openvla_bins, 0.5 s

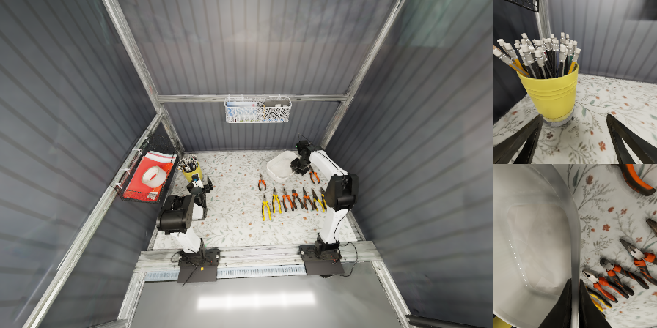R 308 53 938, -9 47 88, 62 71 -32, 6. L -288 100 915, -25 -63 73, 96 -22 14, 89. Camera 884, 0 -64 -77

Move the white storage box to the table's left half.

118 130 126 129 124 123 0 128 128 128 128 128 128 255
